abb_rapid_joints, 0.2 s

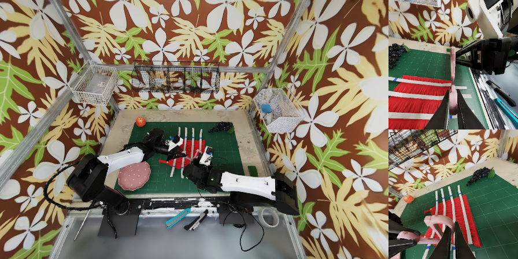R joints 70 64 37 -20 61 66, 223 -117 186, 93 -1 -37, -14 -93 -35, 9. L joints -35 89 48 8 57 17, 231 -27 178, -11 -94 -32, -98 5 20, 9. Camera -119 -60 880, 60 -3 -80, -2 -100 2
T_ROB_R: MoveAbsJ [70.0,64.1,37.1,-20.4,61.2,65.6], vmax, fine, tool0;
T_ROB_R: g_MoveTo 8.7;
T_ROB_L: MoveAbsJ [-34.8,89.5,48.3,8.1,56.6,16.7], vmax, fine, tool0;
T_ROB_L: g_MoveTo 9.0;

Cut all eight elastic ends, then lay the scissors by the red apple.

T_ROB_R: MoveAbsJ [70.0,64.6,36.5,-18.3,61.1,65.7], vmax, fine, tool0;
T_ROB_R: g_MoveTo 0.0;
T_ROB_L: MoveAbsJ [-34.0,89.8,47.5,9.5,58.3,17.6], vmax, fine, tool0;
T_ROB_L: g_MoveTo 0.0;
